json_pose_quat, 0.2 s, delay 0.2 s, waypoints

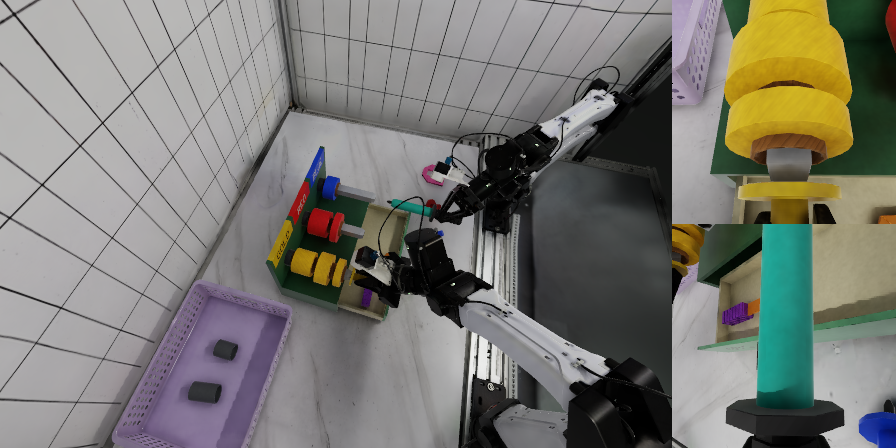R 180 -126 126, 60 57 -56, -1 -69 -72, 25. L 336 93 127, 80 -2 -59, -2 -100 0, 15. Camera 317 346 798, 15 -48 -86, -96 -28 -1
{"right": {"position": [0.180, -0.126, 0.126], "rotation": [0.372, -0.873, 0.130, -0.286], "gripper": 0.025}, "left": {"position": [0.336, 0.093, 0.127], "rotation": [0.005, 0.893, -0.008, 0.451], "gripper": 0.015}}

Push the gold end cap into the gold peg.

{"right": {"position": [0.180, -0.126, 0.127], "gripper": 0.000}, "left": {"position": [0.337, 0.092, 0.129], "rotation": [0.009, 0.891, -0.003, 0.455], "gripper": 0.050}}
